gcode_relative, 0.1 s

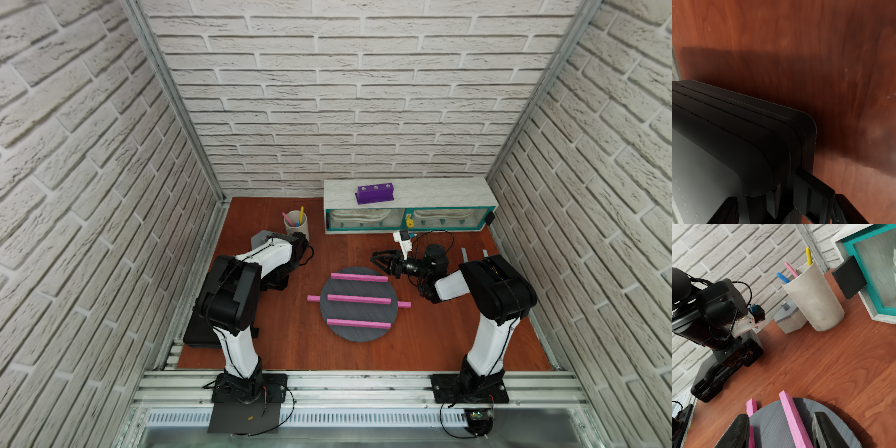R 351 -64 124, 32 95 -5, 75 -29 -59, 36. L 293 311 58, 3 61 -79, -3 -79 -61, 54. Camera -117 65 879, 63 0 -78, 0 -100 0

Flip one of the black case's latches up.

T1 G91 G1 X0.0 Y0.0 Z0.0 A0.0 B0.0 C0.0 S36.2
T2 G91 G1 X0.1 Y1.2 Z1.0 A-0.3 B0.0 C0.1 S45.9
